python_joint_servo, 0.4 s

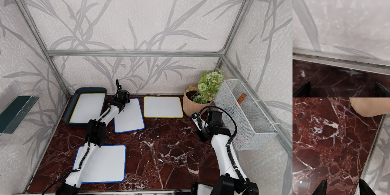R joints -14 70 53 -41 1 -44, 301 -385 151, 51 -15 -85, 38 -84 38, 44. L joints -19 170 151 -13 -26 -14, 707 138 21, 87 15 -48, 17 -99 -1, 84. Camera -121 -34 888, 69 -3 -73, -2 -100 2
right.servo_j([-0.250, 1.228, 0.932, -0.720, 0.017, -0.770])
right.gripper.move(0.044)
left.servo_j([-0.326, 2.971, 2.644, -0.226, -0.445, -0.251])
left.gripper.move(0.084)

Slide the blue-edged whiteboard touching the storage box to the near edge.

right.gripper.move(0.045)
left.servo_j([-0.325, 2.953, 2.627, -0.210, -0.437, -0.246])
left.gripper.move(0.085)
